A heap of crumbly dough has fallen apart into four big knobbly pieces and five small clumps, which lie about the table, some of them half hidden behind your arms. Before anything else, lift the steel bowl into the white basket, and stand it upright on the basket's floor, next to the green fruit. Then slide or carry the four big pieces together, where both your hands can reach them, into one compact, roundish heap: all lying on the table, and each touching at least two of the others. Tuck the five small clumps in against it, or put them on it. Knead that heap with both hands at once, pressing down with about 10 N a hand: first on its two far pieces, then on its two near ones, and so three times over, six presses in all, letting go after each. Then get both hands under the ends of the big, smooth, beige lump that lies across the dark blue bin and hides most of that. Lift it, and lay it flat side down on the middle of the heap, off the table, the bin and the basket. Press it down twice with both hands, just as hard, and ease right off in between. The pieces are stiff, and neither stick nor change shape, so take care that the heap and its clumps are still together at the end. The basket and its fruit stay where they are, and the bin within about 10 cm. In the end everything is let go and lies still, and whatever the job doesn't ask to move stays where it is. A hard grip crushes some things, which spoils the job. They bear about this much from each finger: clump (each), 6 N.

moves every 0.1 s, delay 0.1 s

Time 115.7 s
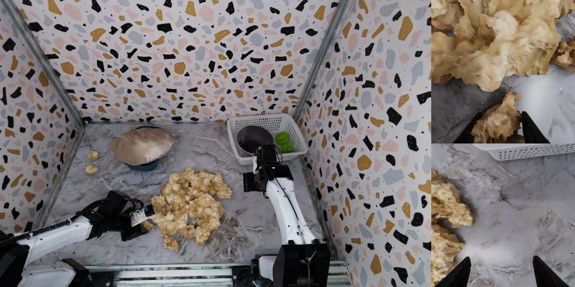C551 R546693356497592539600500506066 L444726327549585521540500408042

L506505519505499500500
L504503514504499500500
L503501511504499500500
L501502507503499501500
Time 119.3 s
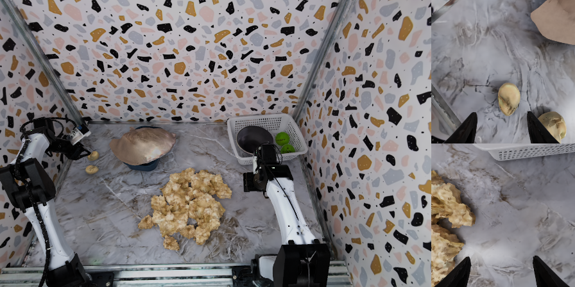C551 R546693356497592539600500506066 L360714409529584546578507438054

L504504492496500494500
L503503494497500495500
L503503495498500495500
L502503496499500496500
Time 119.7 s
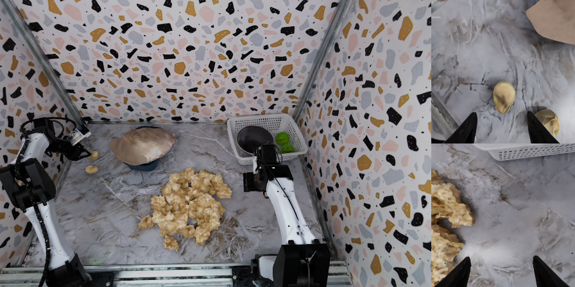C551 R546693356497592539600500506066 L361715407531585543578504438054

L501502497499500497500
L500503498
L501503499
hold
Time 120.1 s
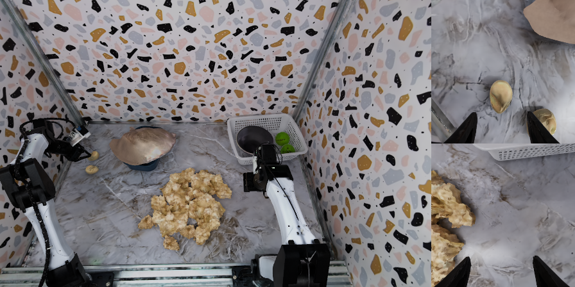C551 R546693356497592539600500506066 L361716406533584542578500438054

L500498501
L499497501
L499497501
L499497501
L500497501
L500498501
L500498501
L500498501
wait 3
L502510504
L505521507
L507531511
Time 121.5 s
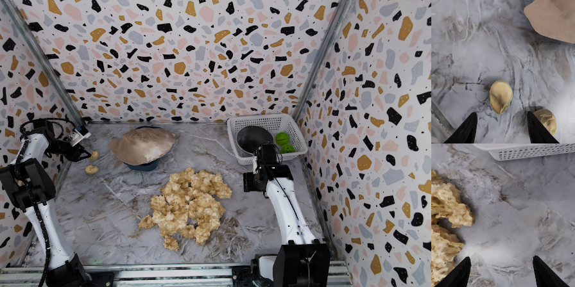C551 R546693356497592539600500506066 L361715408533584544578502438054

L508542511
L510544508
L510539506
L506525503
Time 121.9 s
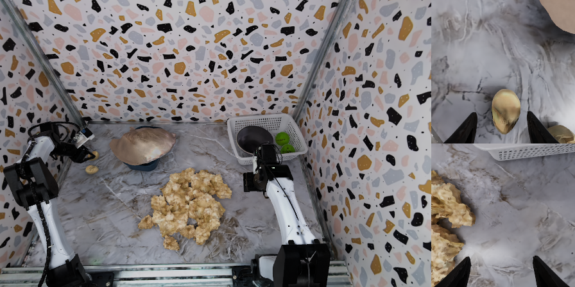C551 R546693356497592539600500506066 L363725411534584544578501438054

L503515502
L502512499
L503512498
L503513497
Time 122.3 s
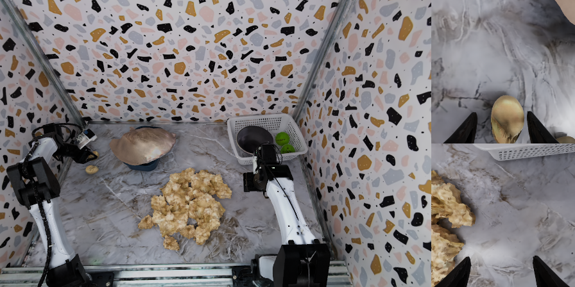C551 R546693356497592539600500506066 L363726412533583545578502438054

L503512497
L503511497498499500480
L502509498498499500480
L501506498499499500490
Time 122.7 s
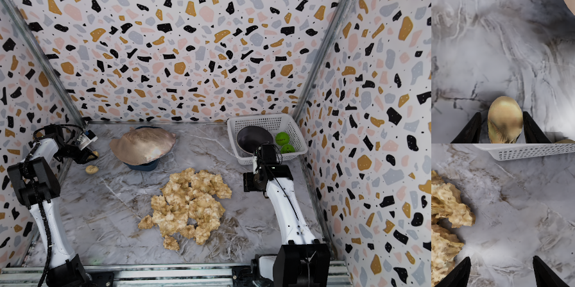C551 R546693356497592539600500506066 L364728411534583544579501438036

L499503500
L499503500
L499503500
L499490499
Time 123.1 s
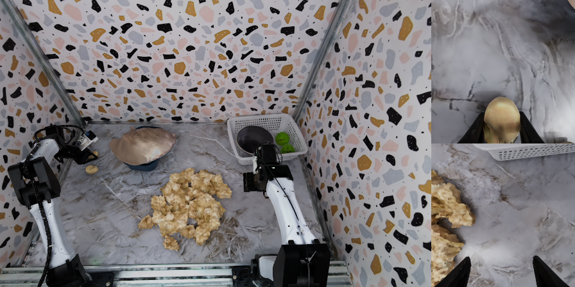C551 R546693356497592539600500506066 L364728411534583544579500439036

L500477498
L513465485499501501500
L525454472499503501500
L544448452500504501500
L555443446504506501500
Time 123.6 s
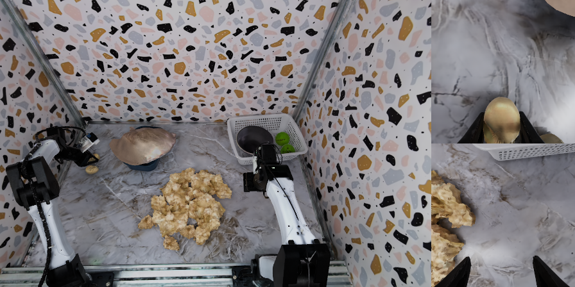C551 R546693356497592539600500506066 L370726402534586537578496438036

L559445445507506501500
L558451448508506501500
L555458451509505500500
L555463450508505500500
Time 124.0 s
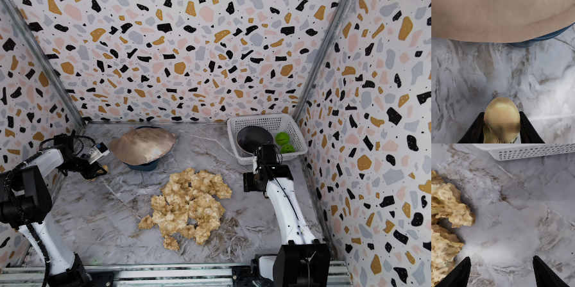C551 R546693356497592539600500506066 L391716379537587534573496432036

L556465449508505500500
L557466449508504500500
L557470448507504499500
L557474447506503498500
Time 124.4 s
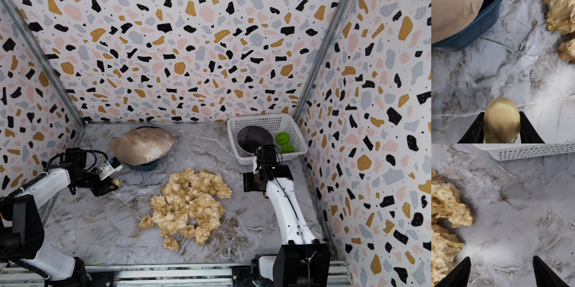C551 R546693356497592539600500506066 L412710359538586533567498426036

L557482446505502498500
L557488444504502498500
L556496445504501498500
L555502448504499497500
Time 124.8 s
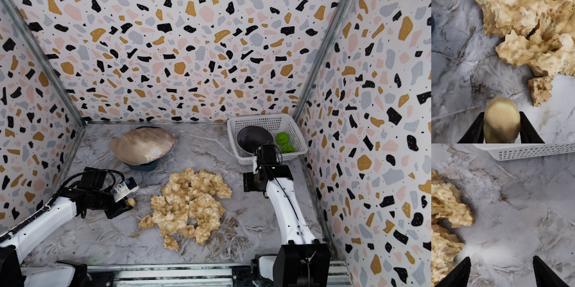C551 R546693356497592539600500506066 L432710336541586530559500419036

L551508454503497497500
L548512460503495496500
L537507476504493495500
L529501488506491494500
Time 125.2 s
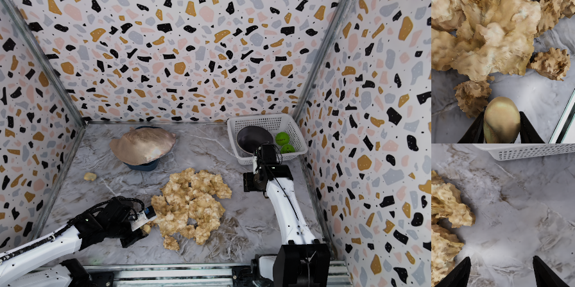C551 R546693356497592539600500506066 L448719315541588524551500414036

L518491505506490493500
L512487512506491493500
L508486513505494494500
L507487510505497495500
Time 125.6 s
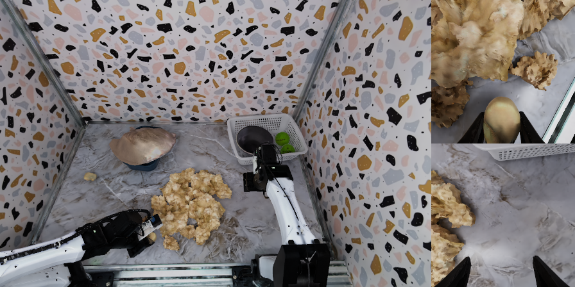C551 R546693356497592539600500506066 L451720315541587529557500418036

L506488508504498496500
L505488507503499496500
L505489506503499496500
L505490505503500497500
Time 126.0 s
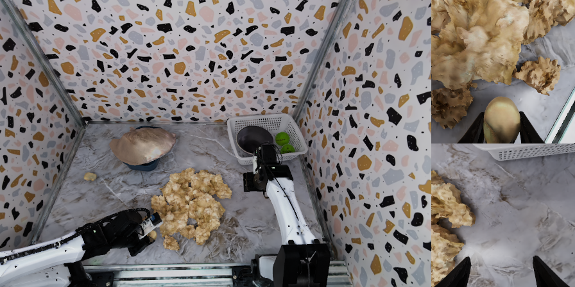C551 R546693356497592539600500506066 L451719315541586530558501419036

L505491504502500497500
L504493503
L503494502
L503495501
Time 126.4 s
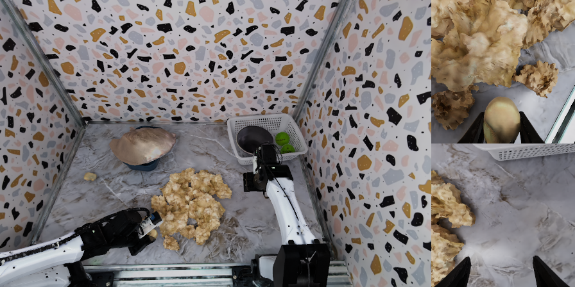C551 R546693356497592539600500506066 L452717316543585532559501419036

L501498501
hold
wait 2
L499510499500500499500
L499520499500499498500
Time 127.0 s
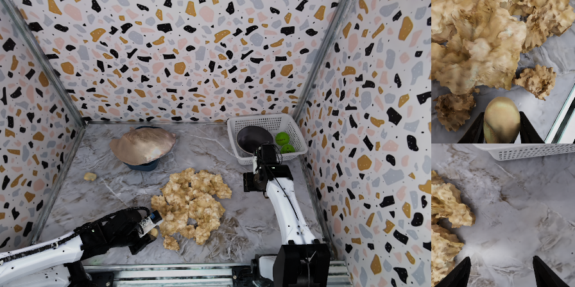C551 R546693356497592539600500506066 L453716317544584533559501419036

L499529499501498498500
L498537499500497498500
L504526504501498497500
L511513509502498496500
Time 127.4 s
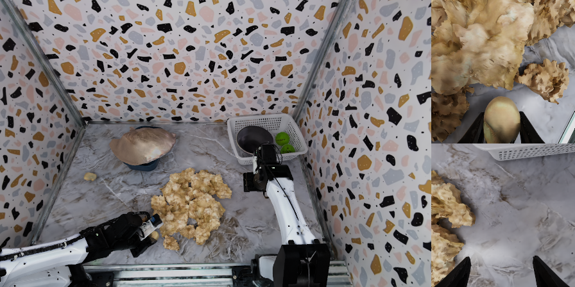C551 R546693356497592539600500506066 L452726316543584532560500420036

L516503512503499495500
L515501511503499496500
L511499509503499497500
L508497507503499497500
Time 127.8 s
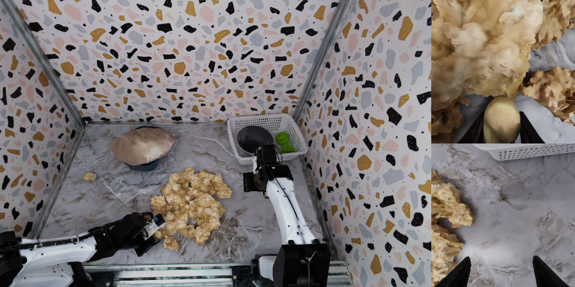C551 R546693356497592539600500506066 L455728318545583533561499421036

L508497506503500497500
L507496506503500497500
L507496506503500497500
L507496506503500497500
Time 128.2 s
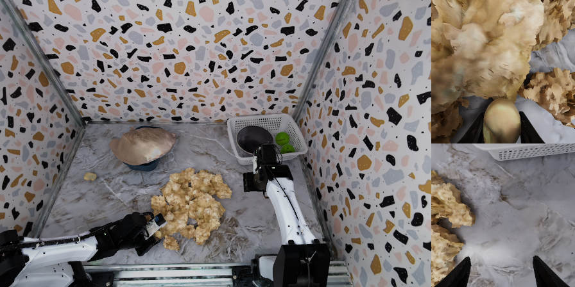C551 R546693356497592539600500506066 L455728318545583533561499421036

L507496506503500497513
L506496505503500497513
L504497503502500498507
L497503498
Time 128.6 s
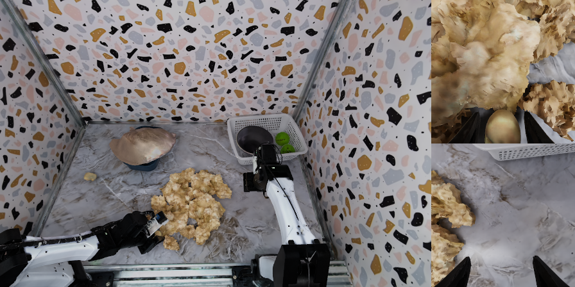C551 R546693356497592539600500506066 L458725321549579537561499421048

L494507495498500503500
L494507495497500503500
L488496491497500504500
L483486487497500504500
L476473487497497503500
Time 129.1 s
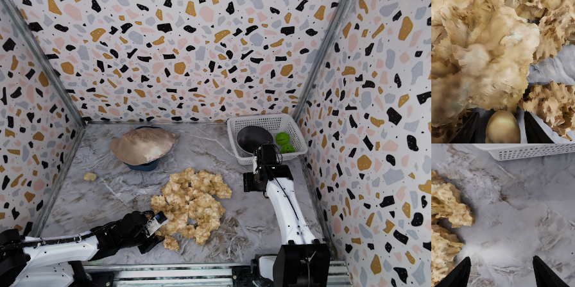C551 R546693356497592539600500506066 L456724320548580536561500421048

L472466489497495503500
L458477505493481504500
L445491520489467505500
L435501533486455505500
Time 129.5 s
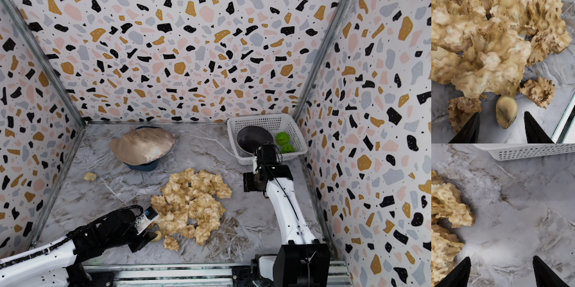C551 R546693356497592539600500506066 L448712323545578544572498430048

L433500536486451503500
L435495540488448501500
L436493541490447500500
L437495541490447500500
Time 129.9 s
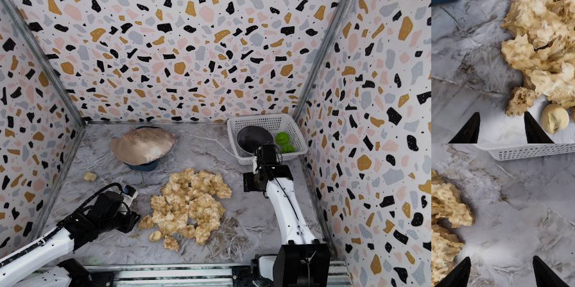C551 R546693356497592539600500506066 L429710338518584551597493477048

L436497541491446499500
L435500541491445499500
L435501540492445499500
L436503539492445499500
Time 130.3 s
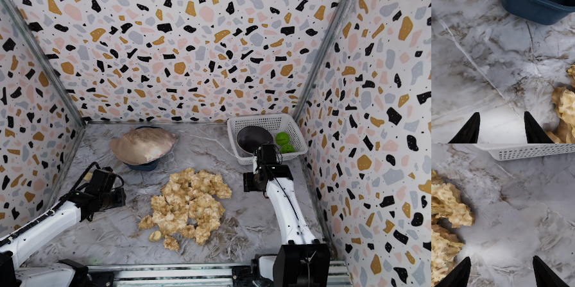C551 R546693356497592539600500506066 L409710355492589545594492533048

L436504537492444499500
L435507535492444500500
L435509532491443500500
L437511526490445500500
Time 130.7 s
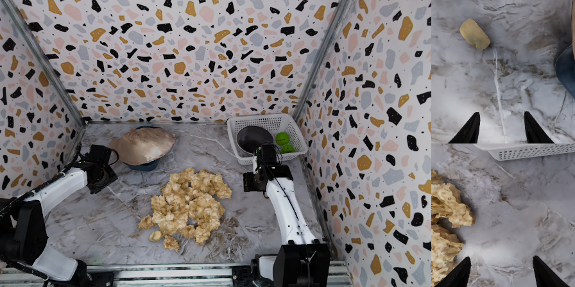C551 R546693356497592539600500506066 L389711374473591530562493578048

L440511521490446500500
L452510508490456500500
L463509498489465500500
L479507484489478501500
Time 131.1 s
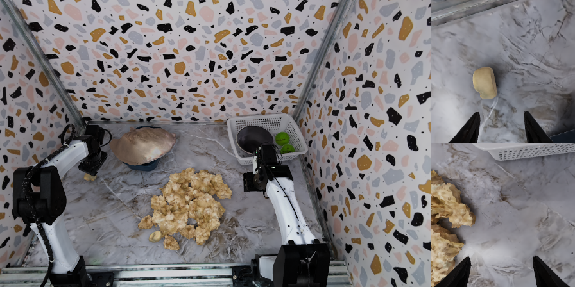C551 R546693356497592539600500506066 L373714387465593514521493598048

L489505479490487501500
L494505477490493501500
L494504480491496501500
L494503483492498502500
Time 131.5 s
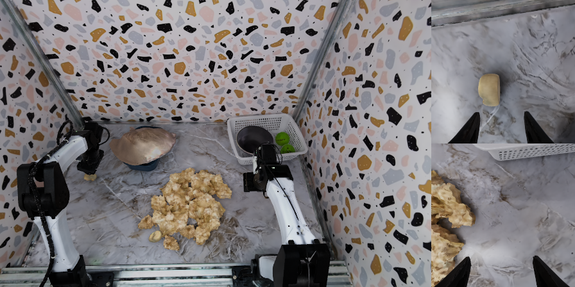C551 R546693356497592539600500506066 L371714385465593508512496599048

L494503485493498502500
L495503488494498502500
L496503491496499501500
L497503495
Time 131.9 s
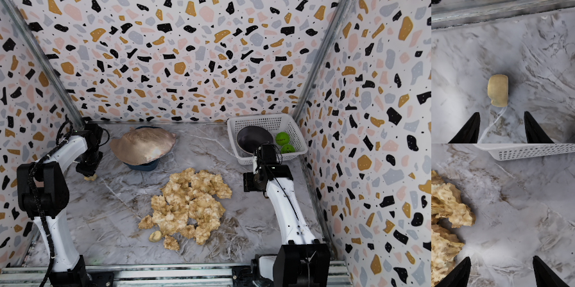C551 R546693356497592539600500506066 L370714382463593502510501599048

L499502498
hold
hold
hold
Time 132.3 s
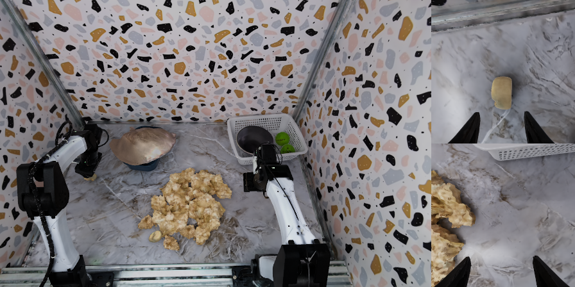C551 R546693356497592539600500506066 L370714382463593502509502600048

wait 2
L497510499500503500500
L494519499500506500500
L490529500500505500500
L487533506502504500500
L489528510503503500500
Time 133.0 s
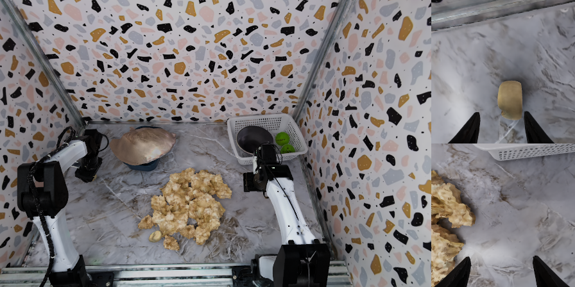C551 R546693356497592539600500506066 L367723379463593500512505599048

L493524510503502500500
L497513509503502500500
L498505507503502499500
L499501506503501499500
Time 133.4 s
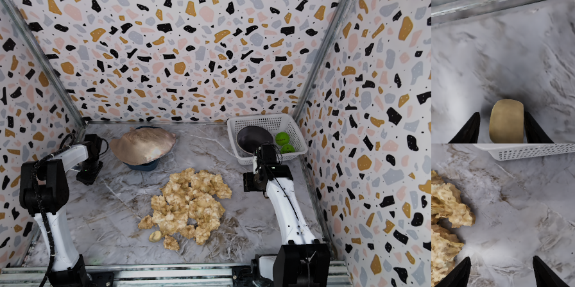C551 R546693356497592539600500506066 L366729381463593501514504599048

L499500504
L500500503
L501500502
L501500502501501499482
